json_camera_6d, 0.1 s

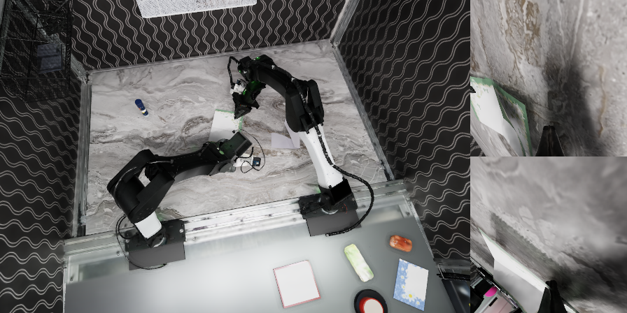R 5 -165 1014, -46 64 62, 82 3 57, 0. L -21 -8 938, 8 -12 99, -15 98 13, 0. Camera 889, 0 -37 -93
{"right": {"position": [0.005, -0.165, 1.014], "rotation": [-0.347, -0.768, 0.539, 0.818, 0.033, 0.574], "gripper": 0.000}, "left": {"position": [-0.021, -0.008, 0.938], "rotation": [0.986, 0.155, -0.059, -0.146, 0.980, 0.132], "gripper": 0.000}}

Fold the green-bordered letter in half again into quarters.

{"right": {"position": [0.007, -0.156, 1.024], "rotation": [-0.348, -0.754, 0.557, 0.833, 0.024, 0.553], "gripper": 0.000}, "left": {"position": [-0.020, -0.009, 0.945], "rotation": [0.985, 0.161, -0.058, -0.153, 0.980, 0.127], "gripper": 0.000}}
